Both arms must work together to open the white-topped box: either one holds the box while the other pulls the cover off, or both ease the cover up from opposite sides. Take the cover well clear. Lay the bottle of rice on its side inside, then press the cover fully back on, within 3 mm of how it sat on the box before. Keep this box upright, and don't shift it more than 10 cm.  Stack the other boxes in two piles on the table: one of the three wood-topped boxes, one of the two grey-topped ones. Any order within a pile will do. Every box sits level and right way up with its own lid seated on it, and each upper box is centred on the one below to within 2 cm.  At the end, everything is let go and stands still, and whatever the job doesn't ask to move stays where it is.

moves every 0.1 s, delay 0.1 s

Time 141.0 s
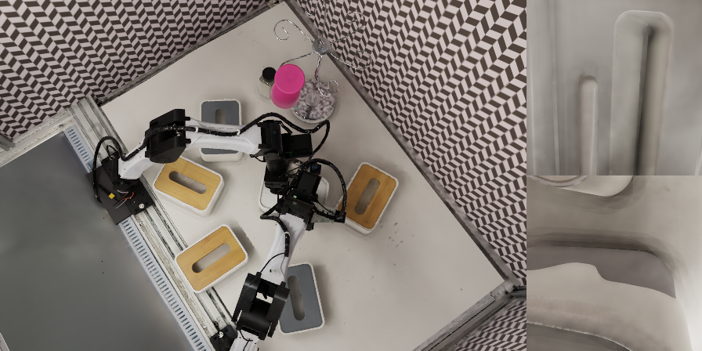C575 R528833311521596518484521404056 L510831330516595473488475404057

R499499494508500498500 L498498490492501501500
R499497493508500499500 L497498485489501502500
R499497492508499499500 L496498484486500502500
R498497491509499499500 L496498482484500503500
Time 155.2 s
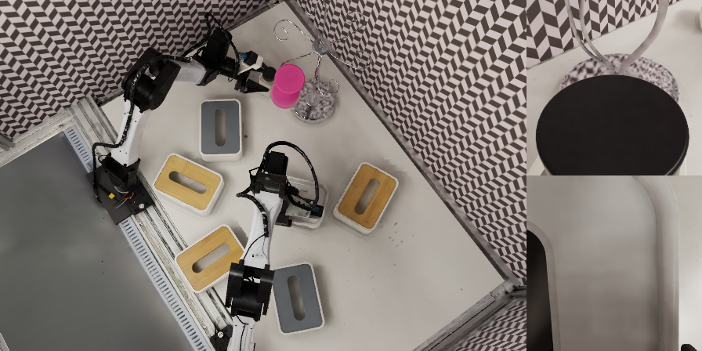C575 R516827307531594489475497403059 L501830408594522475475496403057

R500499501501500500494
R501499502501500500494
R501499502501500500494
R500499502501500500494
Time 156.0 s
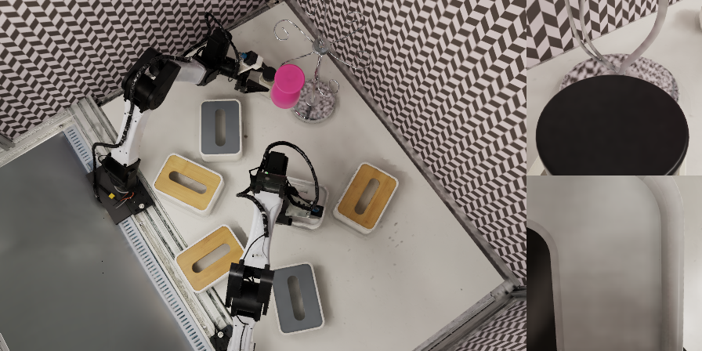C575 R516827307531594489475497403050 L501830408594522475475496403057

R500491502
R500485501
R501479501
R501477499
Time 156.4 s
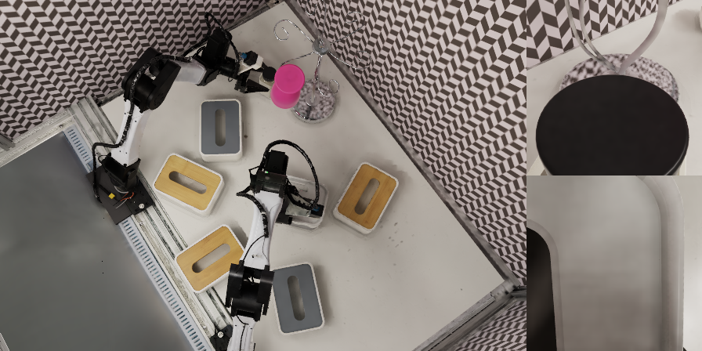C575 R516824307531595490475498403050 L501830408594522475475496403057

R501476498
R501476497
R500475496
R500483496
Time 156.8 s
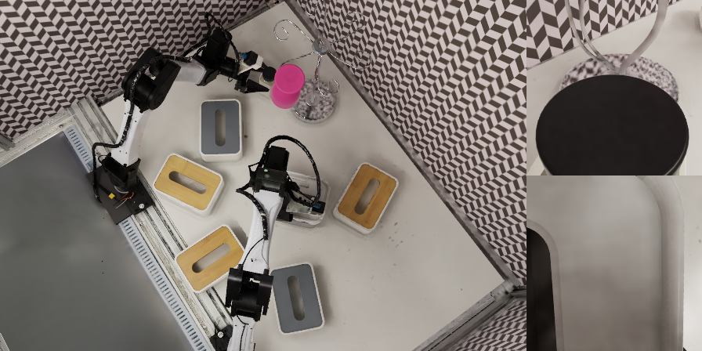C575 R516817308531595492475500403050 L501830408594522475475496403057

R500493494497500500500
R500501494496500500500
R500502495497500500500
R501502497
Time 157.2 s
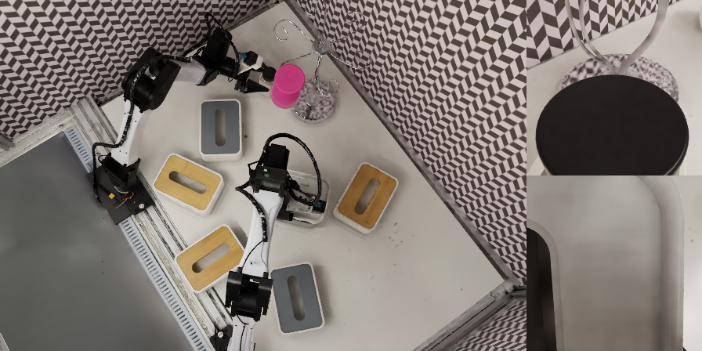C575 R516813308531595492475499403050 L501830408594522475475496403057

R501503498
R501502499
R501502499
R501502499
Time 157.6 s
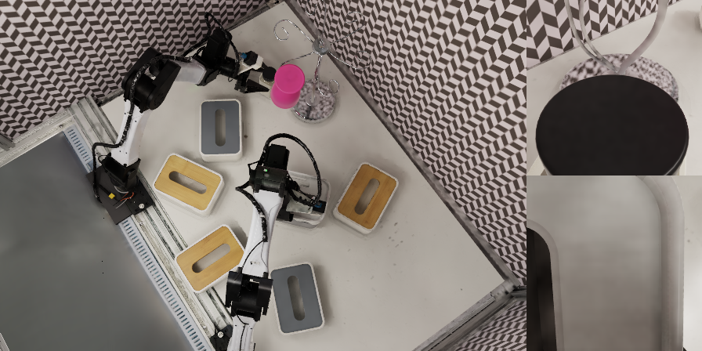C575 R515813307531595491475499403050 L501830408594522475475496403057

R501502500
R501502500
R501502500
R501502500
hold
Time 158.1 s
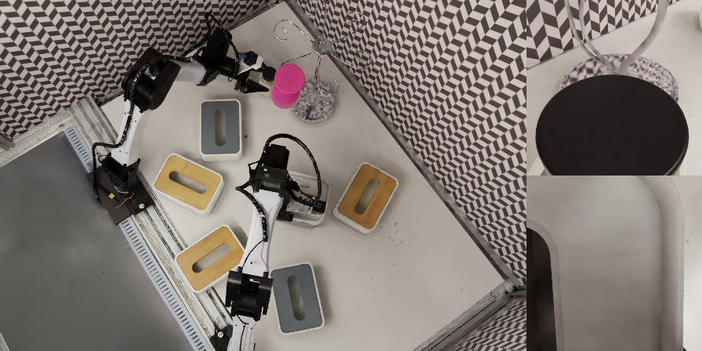C575 R515813307530595490475498403050 L501830408594522475475497403057

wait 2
R503490492502500499500 L489491503500497500490
R505480483503500499500 L478481506501495499490
R508477470503500500500 L469471503501493500490
R509471463505499500500 L463460506502491499490
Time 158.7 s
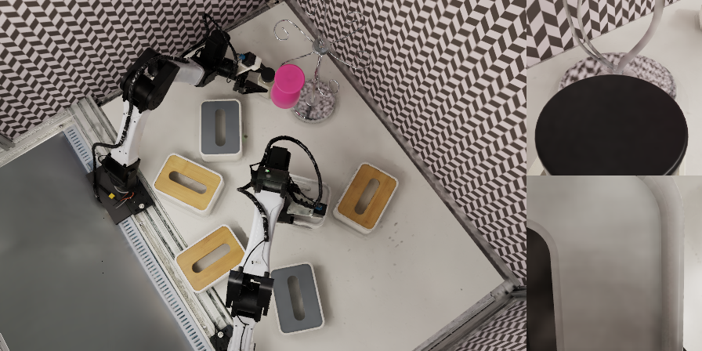C575 R516814304530595487474495403050 L498830407594522476476497403057

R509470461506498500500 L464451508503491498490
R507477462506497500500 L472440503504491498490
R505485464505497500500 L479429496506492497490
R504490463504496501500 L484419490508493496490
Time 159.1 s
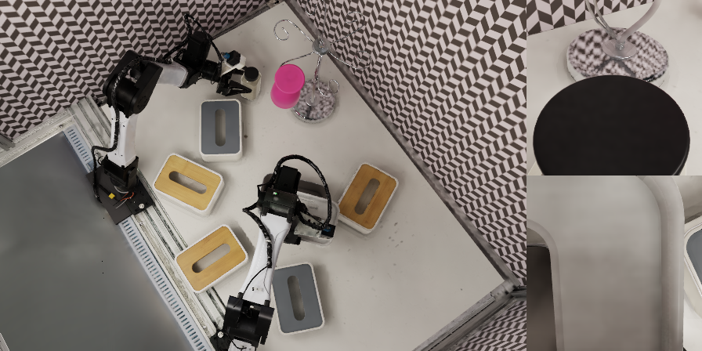C575 R520808292530595488473496404050 L487829407594529484487488402057

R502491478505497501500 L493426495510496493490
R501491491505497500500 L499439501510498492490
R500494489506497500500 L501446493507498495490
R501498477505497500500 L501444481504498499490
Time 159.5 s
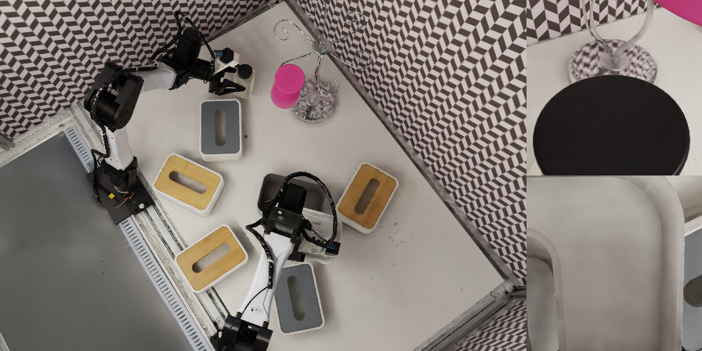C575 R522807281529595488474496404050 L482818403594533490494488401057

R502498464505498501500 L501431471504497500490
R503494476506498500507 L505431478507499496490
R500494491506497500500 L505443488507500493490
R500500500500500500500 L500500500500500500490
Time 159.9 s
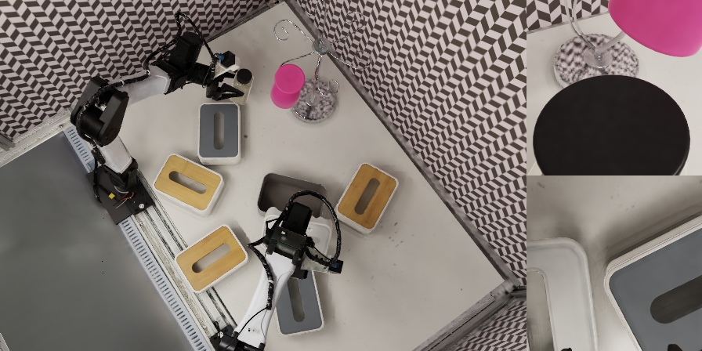C575 R524807271530595488473497404046 L481811395591541492498484401057

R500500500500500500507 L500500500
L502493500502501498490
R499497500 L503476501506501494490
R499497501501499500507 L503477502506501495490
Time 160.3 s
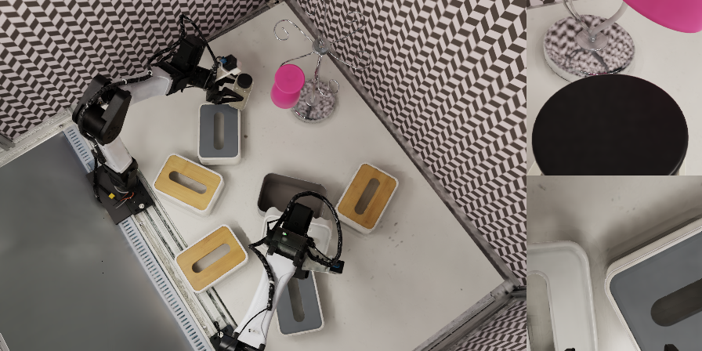C575 R524807271530595488473496404044 L480816394589545490500479402056

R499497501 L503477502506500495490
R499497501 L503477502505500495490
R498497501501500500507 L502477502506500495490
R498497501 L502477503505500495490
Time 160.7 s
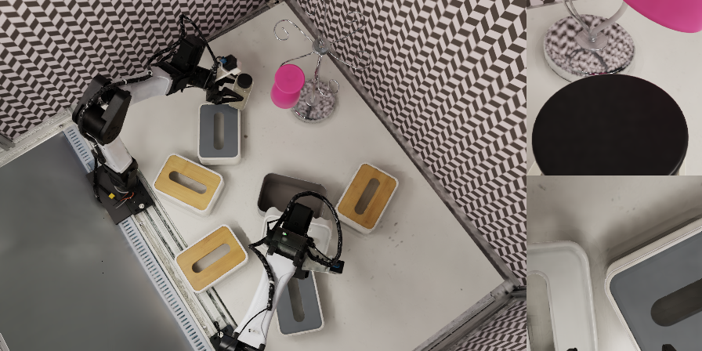C575 R524807271530595488473496404041 L480816394589545490500479402056

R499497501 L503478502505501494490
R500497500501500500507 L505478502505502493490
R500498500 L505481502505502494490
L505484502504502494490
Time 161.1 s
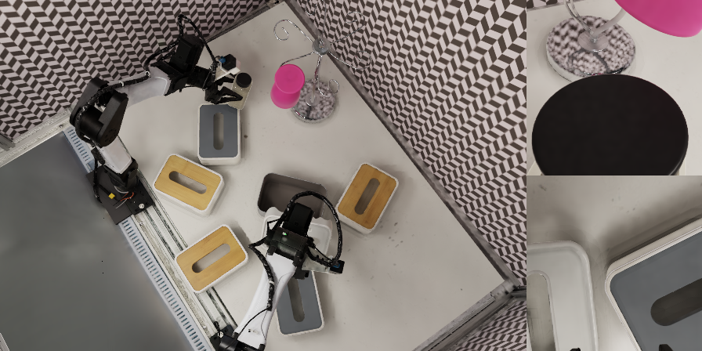C575 R524807271530595488473497404038 L480814394589546492501480402056

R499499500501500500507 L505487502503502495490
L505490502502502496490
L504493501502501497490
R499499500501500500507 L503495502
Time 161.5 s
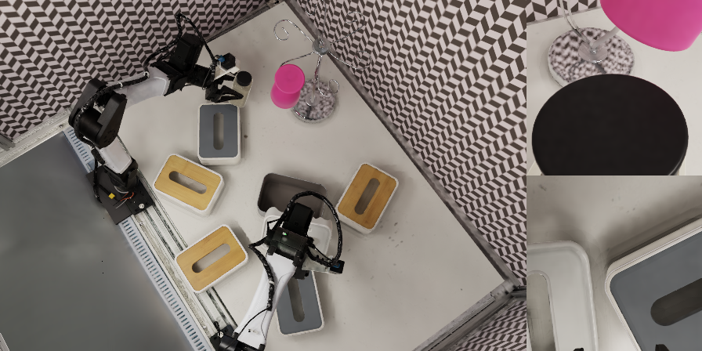C575 R524807271530595488473497404035 L480812394590543491499482402056

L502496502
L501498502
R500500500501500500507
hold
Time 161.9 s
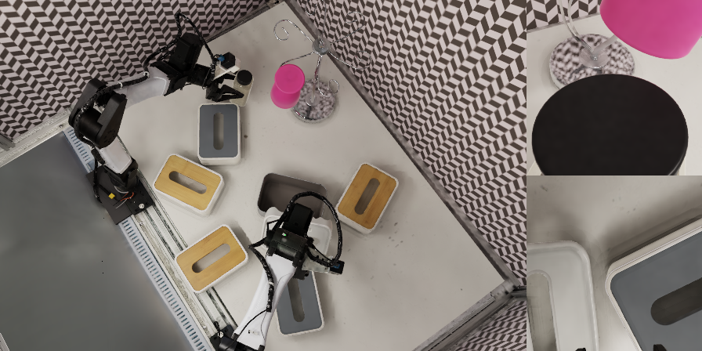C575 R524807271530595489473497404033 L481811394591541492499484401056

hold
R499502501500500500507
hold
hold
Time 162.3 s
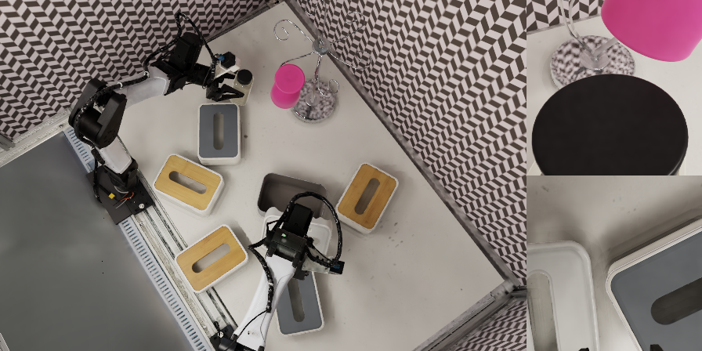C575 R524806271530595489473498404029 L481810394591541492499484401056

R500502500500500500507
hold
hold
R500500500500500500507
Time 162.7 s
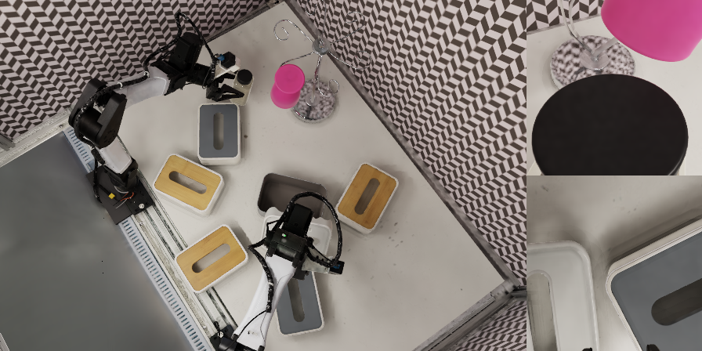C575 R524807271530595489473498404027 L481810394591541492499484401056

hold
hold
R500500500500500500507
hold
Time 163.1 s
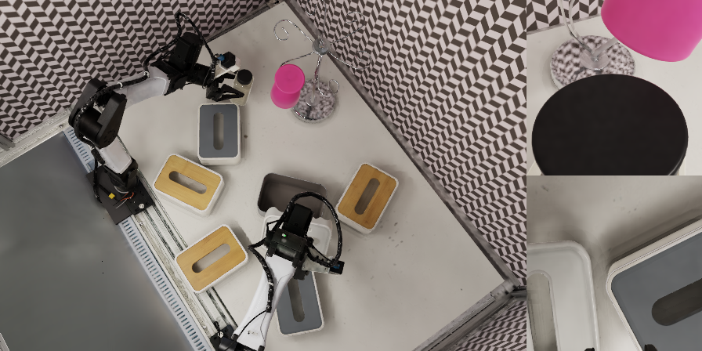C575 R524807271530595489473498404024 L481810394591541492499484401056

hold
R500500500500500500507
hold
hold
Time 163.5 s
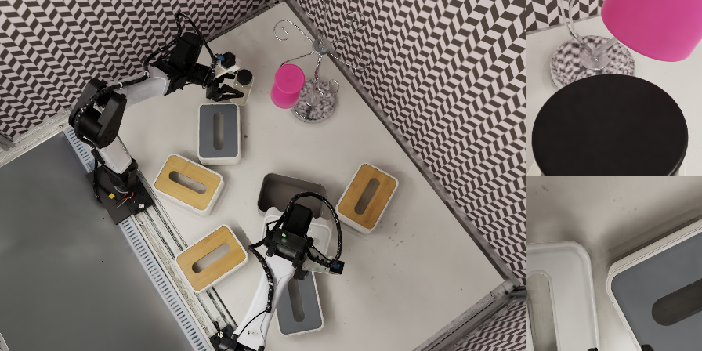C575 R524807271530595489473498404021 L481810394591541492499484401056

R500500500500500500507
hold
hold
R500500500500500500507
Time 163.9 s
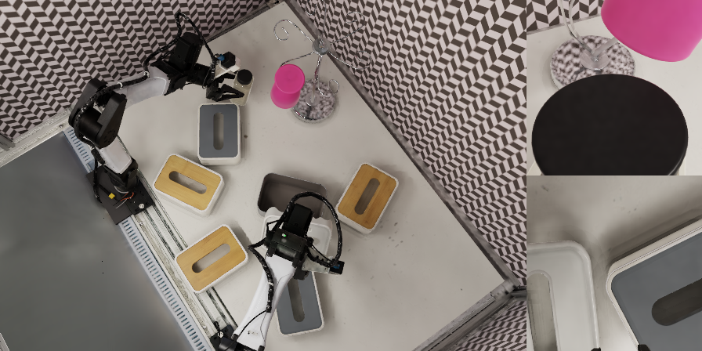C575 R524807271530595489473498404018 L481810394591541492499484401056

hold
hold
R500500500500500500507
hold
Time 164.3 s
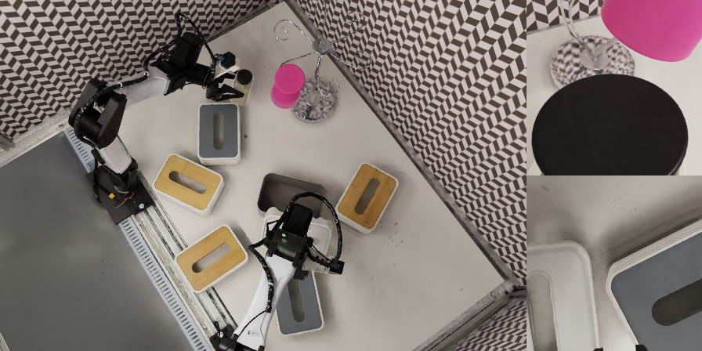C575 R524807271530595489473498404016 L481810394591541492499484401056

hold
R500500500500500500507
hold
hold
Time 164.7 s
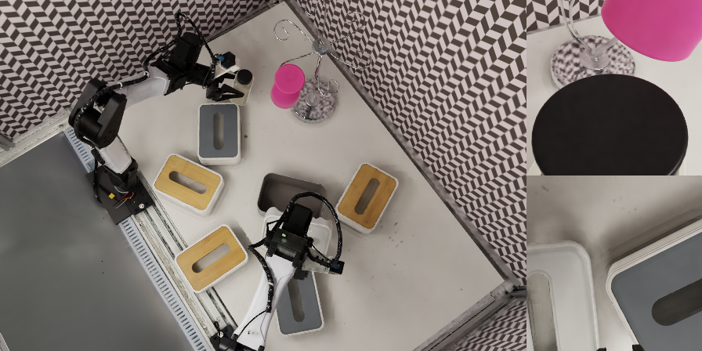C575 R524807271530595489473498404013 L481810394591541492499484401056

R500500500500500500507
hold
hold
R500500500500500500507
